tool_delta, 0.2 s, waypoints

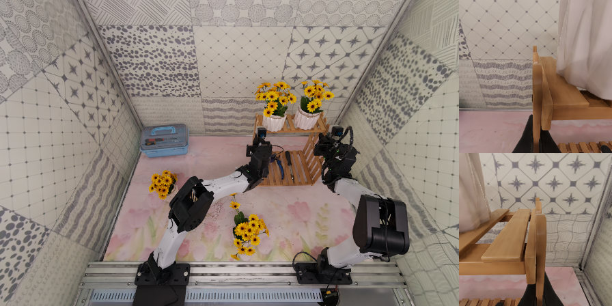R 411 612 595, -2 1 100, 100 -1 2, 5. L 123 609 586, -1 1 100, 100 0 1, 5. Camera 884, 0 78 63, 100 0 0

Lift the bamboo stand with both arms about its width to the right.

R484512503503499502495 L485512503504499502495
